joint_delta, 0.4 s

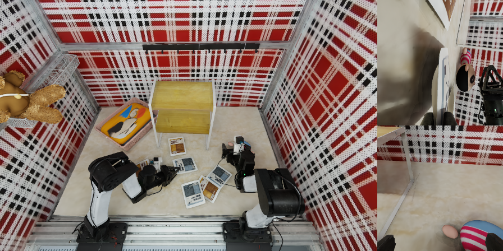R joints 1 89 16 59 -4 -2, 379 -290 110, 97 8 -25, 8 -100 2, 88. L joints -43 120 24 78 11 -86, 279 0 27, 54 -78 -32, 19 -25 95, 8. Camera -117 -64 881, 63 0 -77, 0 -100 -1

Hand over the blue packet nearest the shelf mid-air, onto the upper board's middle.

L497460497462497499492
